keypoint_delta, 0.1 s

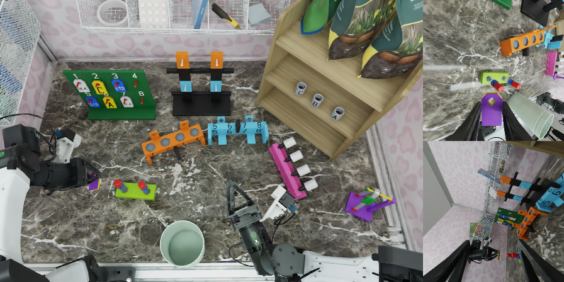R 53 666 179, -39 -13 91, 16 97 20, 78. L -309 746 227, 43 87 23, 89 -46 6, 31. Camera 896, 0 91 40, 100 -1 0

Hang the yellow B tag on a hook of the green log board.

R492512472502508504471504486 L534483513526475497547485481
